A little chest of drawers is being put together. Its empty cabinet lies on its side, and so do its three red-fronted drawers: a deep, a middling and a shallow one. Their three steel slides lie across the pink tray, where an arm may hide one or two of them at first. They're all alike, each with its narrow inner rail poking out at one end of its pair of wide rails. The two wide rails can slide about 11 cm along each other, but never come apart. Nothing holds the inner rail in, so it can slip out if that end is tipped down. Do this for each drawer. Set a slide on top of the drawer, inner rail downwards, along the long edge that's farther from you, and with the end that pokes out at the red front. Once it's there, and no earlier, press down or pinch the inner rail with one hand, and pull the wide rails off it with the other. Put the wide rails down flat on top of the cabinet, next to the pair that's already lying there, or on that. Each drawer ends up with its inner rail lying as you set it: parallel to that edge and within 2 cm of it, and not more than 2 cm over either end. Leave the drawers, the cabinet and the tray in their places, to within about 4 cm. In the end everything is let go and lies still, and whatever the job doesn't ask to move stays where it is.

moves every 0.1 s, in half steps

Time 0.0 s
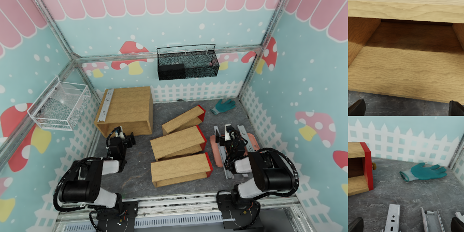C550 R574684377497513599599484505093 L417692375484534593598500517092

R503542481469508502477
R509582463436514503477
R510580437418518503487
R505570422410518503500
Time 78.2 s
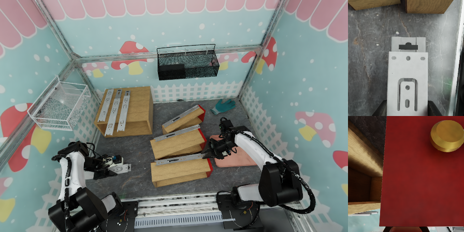C550 R534681333428568489515500401023 L422681315548587510518502402040

R497496503 L511496491495500496490
R496496502 L507498495
R496496502
R496496502
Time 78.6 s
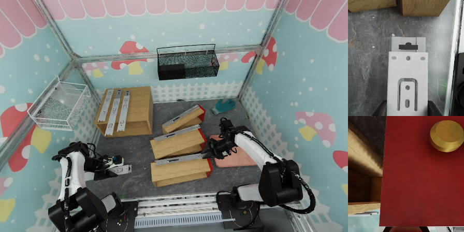C550 R534681333428568489515500401023 L423681314549587508518500402040

R496496502
R497496503
R497496503
R497496503
R497498503
R496498502
R496498502
R496498502
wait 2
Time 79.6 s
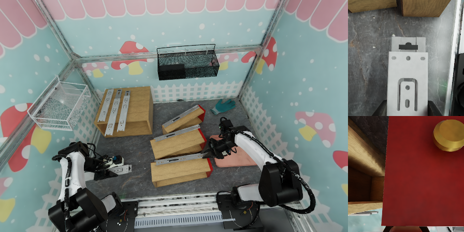C550 R534681333428568489515501401023 L424681314549587509518500402040

hold
hold
R498498499499500502540 L512470511500486494490
R498498499499500502540 L527440518501470490490
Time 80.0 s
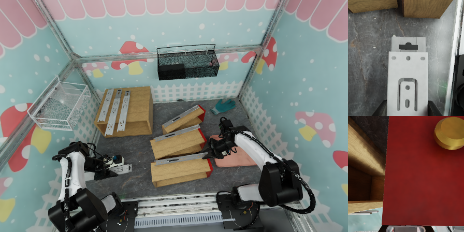C550 R534681333427567489515501401046 L424679315549586510521500402040

R508470491506496505538 L513404549510454501490
R519444482514492505509 L498384570518442513490
R542422492527492508500 L493386603521430513490
R562414502537492509500 L493400627522418508490
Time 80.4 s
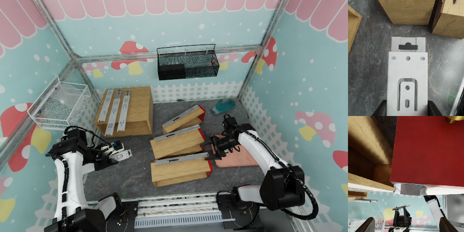C550 R536671334424564495516511402069 L427662325540586530541513410041

R575444518530498502524 L493436648520412504490
R572474524520502499524 L488460662521406503490
R547500510510500495512 L486476668520406502490
R525514498504496493500 L485476673521406503490
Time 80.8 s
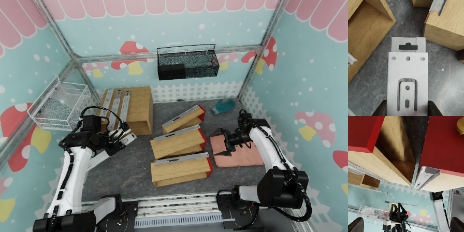C550 R546665339423563506512524404092 L432658343526587543569514429041

R509514489502494494500 L486474679521408500490
R506514490500496494500 L487470685520410499490
R508514491498496493500 L484478680512414495490
R508514491498496493500 L483488668505418494490
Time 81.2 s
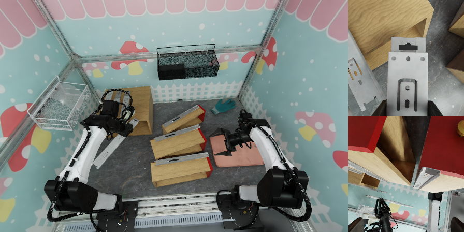C550 R546665339423563506513525404092 L434659367510588547590512458041

R508514491498496493500 L475494662505420491490
R508514491498498493500 L474496658504422490490
R508514491497498495500 L471496658505426488490
R507512492497498495500 L469496659506430490490
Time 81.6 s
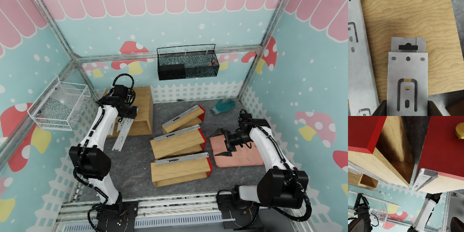C550 R546666339423564505514525404092 L434660392502588547599503490040

R504510493 L476514643507448492490
R502508494 L479532625505462494490
R503506497 L482544585501480498490
L484542563500492503490
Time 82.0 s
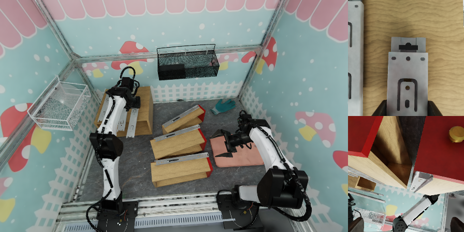C550 R547667338424565504516524404092 L435665411499588547600498505040

L482532545502496504490
L479522545505496507490
L477510541510494506490
L478504537512494508490
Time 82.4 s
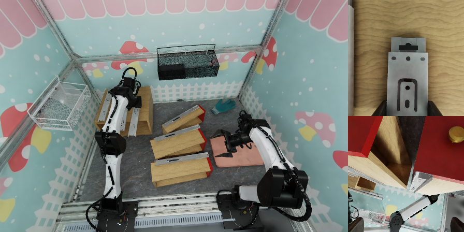C550 R547667338424565504516524404092 L436668414500589546600498505040

L478502528510494506490
L478502526509494508490
L478500526509494508514
L478500526509494508514
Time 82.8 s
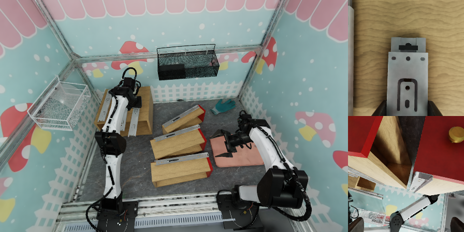C550 R547667338424565504516524404092 L436668415500588547600498505047

L477474523519494509514
L481448518530492511500
L486430501532494509500
L492408491536494508500
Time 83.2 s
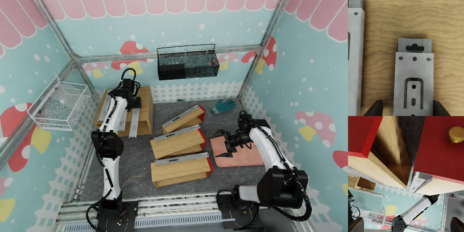C550 R547667338424565504516524404092 L434667414496586551600500507054

L496394468539496505500
L499396443539496505500
L502420428527498502538
L504438432518500500538
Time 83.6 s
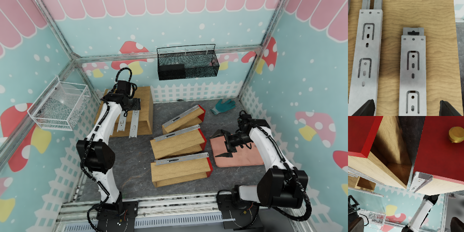C550 R547667338424565504516524404092 L434656402496580560600500507082

L500462463513500501520
L501486487507498501500
L500496503506498502500
L500498506
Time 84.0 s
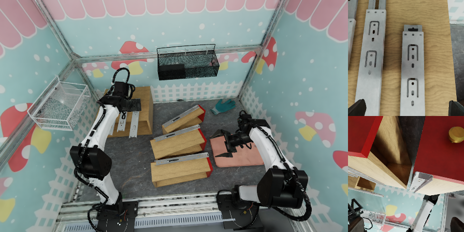C550 R547667338424565504516524404092 L434653399496578562600499507092

L502496504
L502494504506500502500
L500492503
L499488502
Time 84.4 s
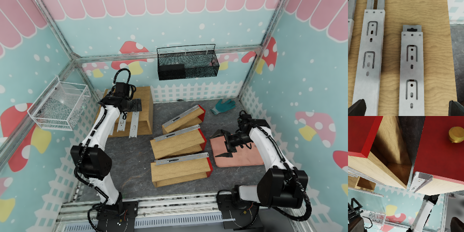C550 R547667338424565504516524404092 L434654400496578563600500507092

L497488500
L498490499
L500494497
hold
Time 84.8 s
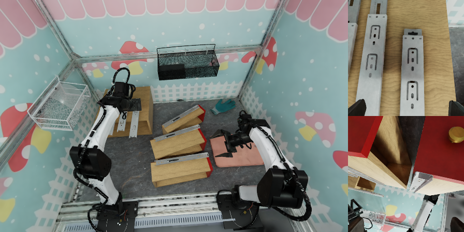C550 R547667338424565504516524404092 L434652400495576565600500508092

hold
hold
hold
hold
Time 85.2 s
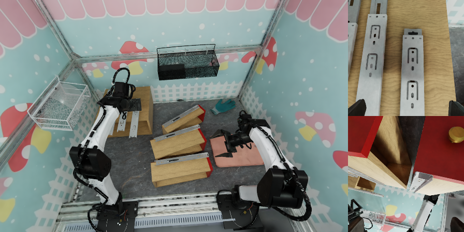C550 R547667338424565504516524404092 L434652399495576565600500508092

hold
hold
hold
hold
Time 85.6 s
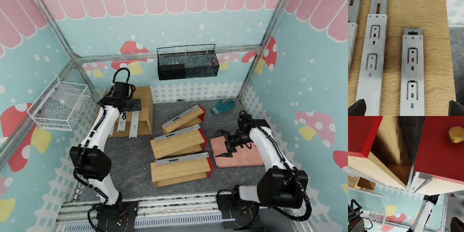C550 R547667338424565504516524404092 L434652399495576564600500508092

hold
hold
hold
hold
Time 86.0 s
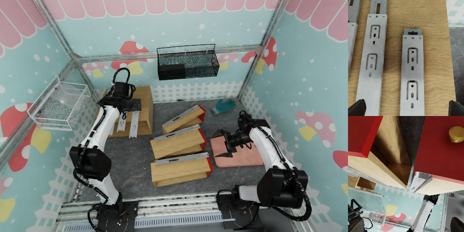C550 R547667338424565504516524404092 L434652399495576564600500508092

done
